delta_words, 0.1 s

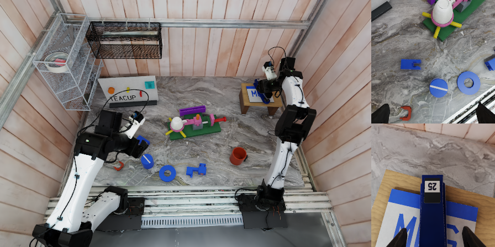R 430 807 748, -14 83 54, 97 1 24, 64. L -179 716 376, 32 82 48, 83 0 -55, 94. Camera 950, 2 84 54, 100 -2 0

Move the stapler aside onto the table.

R right 0 close 1 L right 0 tipaway 0
